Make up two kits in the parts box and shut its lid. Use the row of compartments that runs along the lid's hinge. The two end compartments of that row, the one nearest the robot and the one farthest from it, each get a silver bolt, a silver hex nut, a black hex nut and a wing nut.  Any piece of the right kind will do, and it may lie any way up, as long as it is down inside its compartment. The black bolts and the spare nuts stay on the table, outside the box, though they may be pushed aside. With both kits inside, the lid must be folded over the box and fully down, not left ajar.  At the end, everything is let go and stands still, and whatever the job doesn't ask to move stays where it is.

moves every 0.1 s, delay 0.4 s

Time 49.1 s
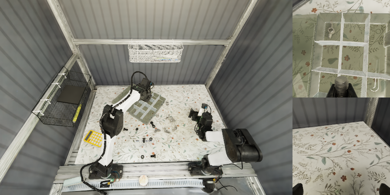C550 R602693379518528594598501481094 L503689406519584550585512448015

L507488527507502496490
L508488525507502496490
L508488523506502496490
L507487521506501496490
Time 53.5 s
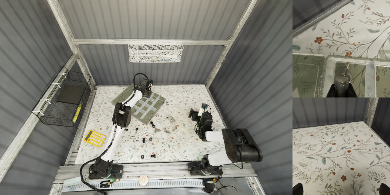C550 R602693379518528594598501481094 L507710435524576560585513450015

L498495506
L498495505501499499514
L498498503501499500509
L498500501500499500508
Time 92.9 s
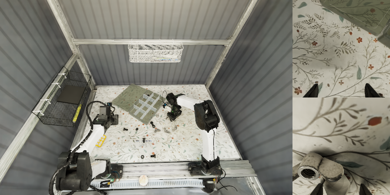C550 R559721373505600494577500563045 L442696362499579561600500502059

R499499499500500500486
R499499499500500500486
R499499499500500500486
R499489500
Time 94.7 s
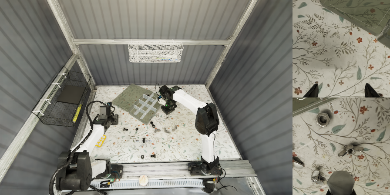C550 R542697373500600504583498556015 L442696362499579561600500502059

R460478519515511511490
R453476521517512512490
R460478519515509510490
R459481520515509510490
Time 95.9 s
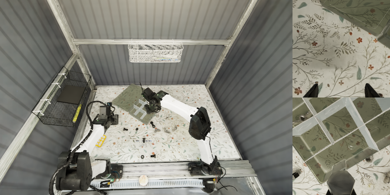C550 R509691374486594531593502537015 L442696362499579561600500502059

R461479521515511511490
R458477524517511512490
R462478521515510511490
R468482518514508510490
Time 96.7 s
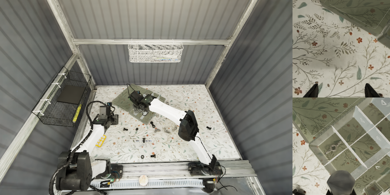C550 R487688378482585550597506525015 L442696362499579561600500502059

R482482516510505508490
R484484516509504508490
R487487516509503507490
R487489517509503506490
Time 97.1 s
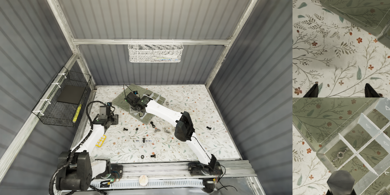C550 R483689380482582554598507521015 L442696362499579561600500502059

R487490516508503506490
R488490515507503506490
R489487513507502506490
R490482513508502507490
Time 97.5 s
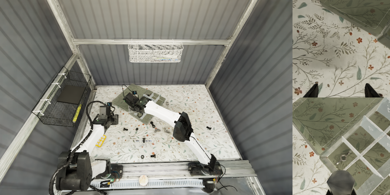C550 R481689381482580557598509520015 L442696362499579561600500502059

R490480513508502507490
R490480513508502507490
R492482511507502506490
R493485508505501505490
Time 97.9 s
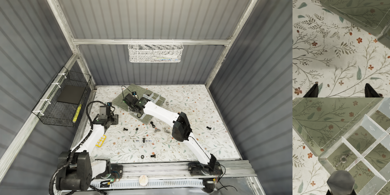C550 R481691381483581556598508519015 L442696362499579562600500502059

R496489505503501503490
R498494502
R499498501
R501503499
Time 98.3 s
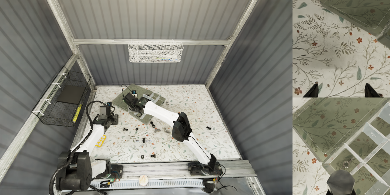C550 R479688384480577561598511518015 L442696362499579562600500502059

R501504499
R501505498
R501505498
R501505499
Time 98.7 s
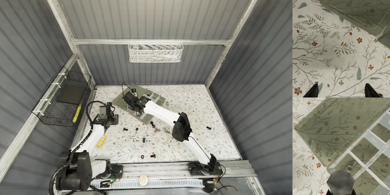C550 R478685385478575563598513518015 L442696362499579562600500502059

R501504499
R501504499
R501503499
hold
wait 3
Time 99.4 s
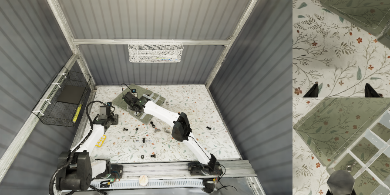C550 R478687385479576562598512518015 L442696362499579562600500502059

hold
hold
R498513503
R496526506
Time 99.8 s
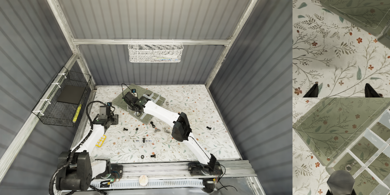C550 R478686385479576562598512518015 L442696362499579562600500502059

R495540510
R495551514
R496542513
R494537514
R495531516
R496521514502499503490
R498515509
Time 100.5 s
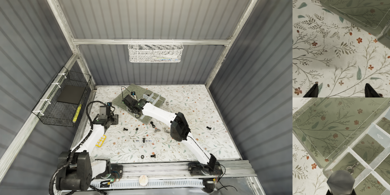C550 R476699386481577561598511518015 L442696362499579562600500502059

R499508505
R499503504
R500503503
R501504502
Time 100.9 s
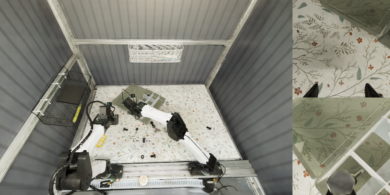C550 R476706389480576562598511517015 L442696362499579562600500502059

R501503501500499500514
R500500501500499500509
R500497502500500500507
R501497501
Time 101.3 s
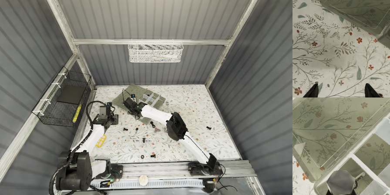C550 R475707390479576562598512518015 L442696362499579562600500502059

R501498500
R500498499
hold
R501492496
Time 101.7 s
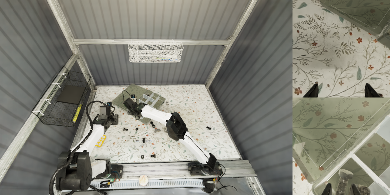C550 R475707390479575562598512518024 L442696362499579562600500502059

R503486493
R505476489
R506466487
R512454486500498501500
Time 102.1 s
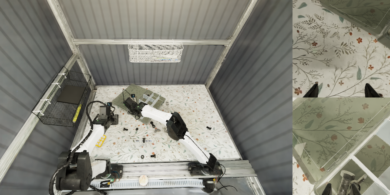C550 R475706390478575562597513518024 L442696362499579562600500502059

R516444485501495502500
R527449485500489500500
R537464487499484498500
R530481491499485497500
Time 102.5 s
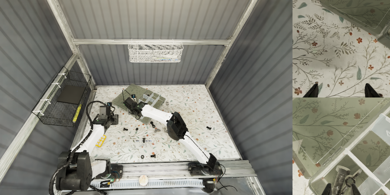C550 R478705388482578560598509518024 L442696362499579562600500502059

R532491497499483497507
R531493497499480497507
R525493494499482498500
R524487493500481499500
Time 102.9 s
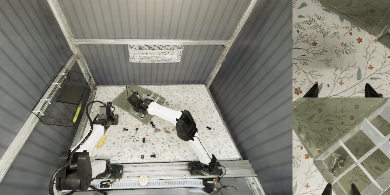C550 R488693383477580556595507529024 L442696362499579562600500502059

R526485494500479499500
R524489493500482499500
R527492493499481498507
R531496491498479497507
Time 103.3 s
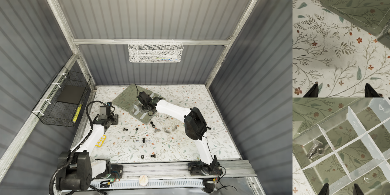C550 R499694384474583549591504542030 L442696362499579562600500502059

R526498490498481498500
R528502489498480497500
R531506487498479496500
R528507486497481497500
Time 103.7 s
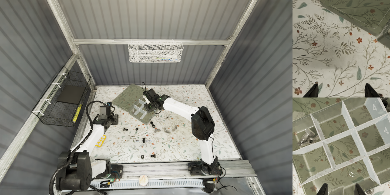C550 R509694383470586542583502556036 L442696362499579562600500502059

R527513486497480497506
R525515487497481497506
R525518486497482497500
R516512488498486499500
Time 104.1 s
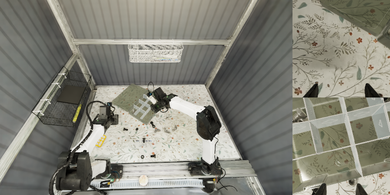C550 R519697383468588535573500569036 L442696362499579562600500502059

R507511490499489500500
R501511492500492501500
R499513492500493502500
R499515493499495501500
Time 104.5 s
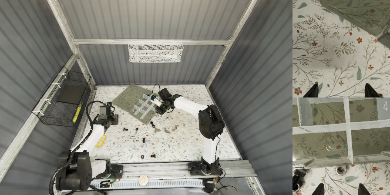C550 R528703382468591527563499578042 L442696362499579562600500502059

R499514494498496501500
R499513494498496501500
R499517493497497501500
R498520492497498501500
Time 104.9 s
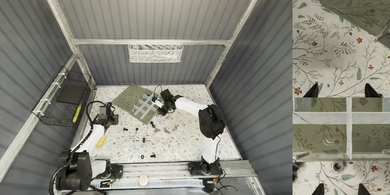C550 R529705381467591526558498581042 L442696362499579562600500502059

R499523492496498500500
R499522492496499500500
R499518492496499500500
R500515491496499501500
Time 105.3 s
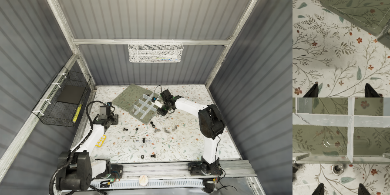C550 R528706382465590527556497583042 L442696362499579562600500502059

R500513491496499501500
R500513491496499500500
R500512491496499500500
R501511492496499500500
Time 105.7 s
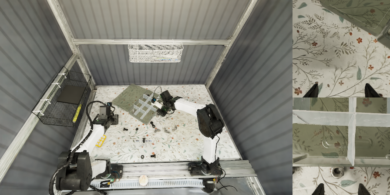C550 R528708382465590527556497583042 L442696362499579562600500502059

R501508494
R500504497
hold
hold
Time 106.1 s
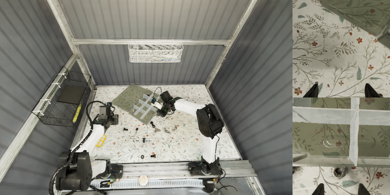C550 R528710381465590525556499583042 L442696362499579562600500502059

hold
hold
R498510503
R496521506
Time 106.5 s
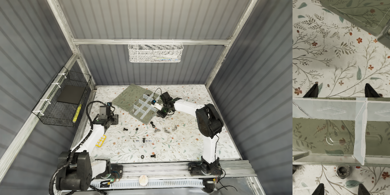C550 R528711380465591523555500583042 L442696362499579562600500502059

R495527506
R496527505
R497514504
R497503505
R498498504
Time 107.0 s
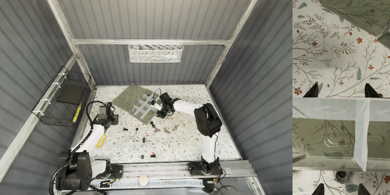C550 R528717381465591522555501583042 L442696362499579562600500502059

R499499502
hold
hold
hold
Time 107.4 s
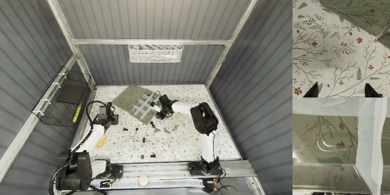C550 R527720382465591523555500583042 L442696362499579562600500502059

hold
R501500501500501500460
R501500501500501500460
R501500500500501500479
R500500500500500500479
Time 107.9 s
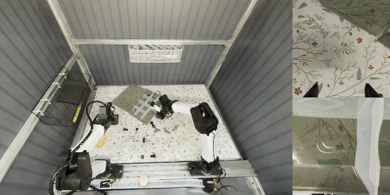C550 R527720382465591523555500583042 L442696362499579562600500502059

R500500500500500500479
R502490499
R504480497
R508459494
R511438491
R505419493503501501490
R500429499505501502490
R496431498505502502490
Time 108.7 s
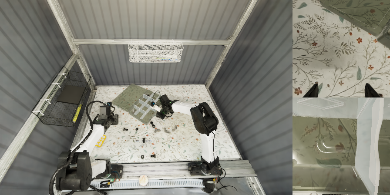C550 R528720381466591522555501583022 L442696362499579562600500502059

R486451497504504500490
R473460497504506500490
R463463499507507501490
R459470503508508502490
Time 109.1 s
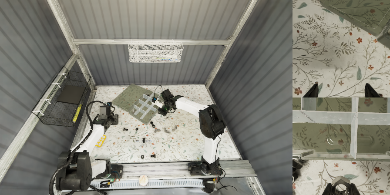C550 R529701381464590525556500583022 L442696362499579562600500502059

R460479508507510501490
R460486511507512501490
R458489512507512501490
R458487511508512501490
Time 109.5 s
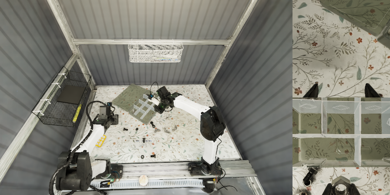C550 R518692379464588530559497581022 L442696362499579562600500502059

R457483512510512502490
R458482512510512502490
R461483511509512502490
R466484511508511502490
